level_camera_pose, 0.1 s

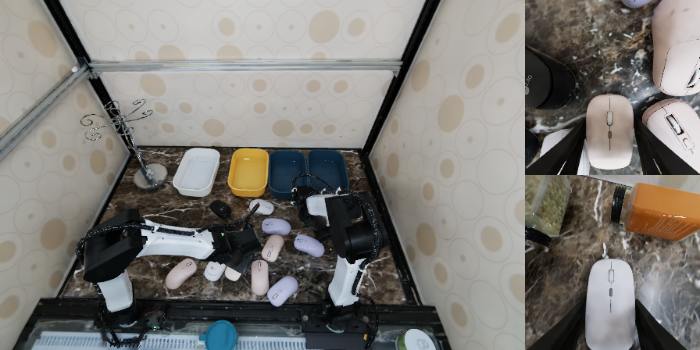R 245 838 457, 57 81 15, 24 1 -97, 63. L -81 839 342, 14 95 27, 89 0 -46, 63. Camera 858, 0 75 66, 100 0 0
R561710364557581515524501403063 L480710335514595527589500454063

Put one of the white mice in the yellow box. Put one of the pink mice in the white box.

R561710364557581514524500403043 L479710335514595526589500454042
